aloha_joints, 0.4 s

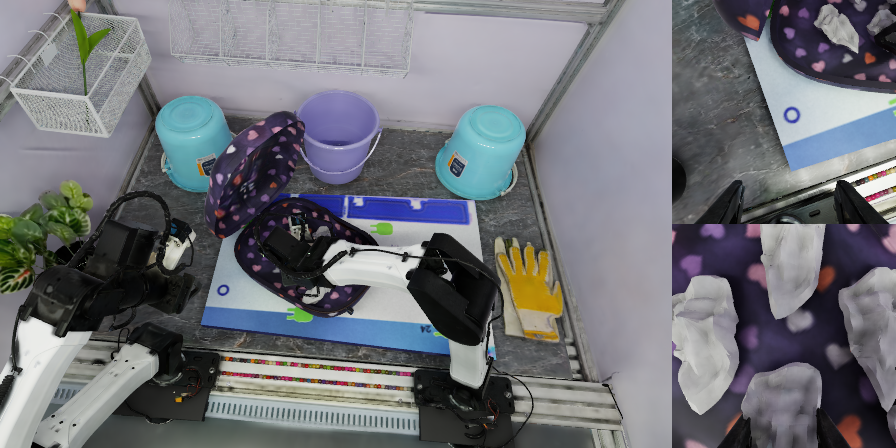R joints 65 110 71 -29 21 45, 238 54 53, 48 17 -86, 27 -96 -4, 38. L joints -17 31 49 -78 1 2, 122 260 182, 47 -17 -86, -34 -94 0, 57. Camera -154 -32 865, 53 2 -85, 7 -100 2
[-0.302, 0.534, 0.861, -1.363, 0.017, 0.037, 0.62, 1.131, 1.911, 1.244, -0.505, 0.373, 0.780, 0.42]

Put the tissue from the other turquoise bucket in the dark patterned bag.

[-0.302, 0.534, 0.861, -1.363, 0.017, 0.037, 0.63, 1.131, 1.917, 1.242, -0.519, 0.394, 0.781, 0.38]
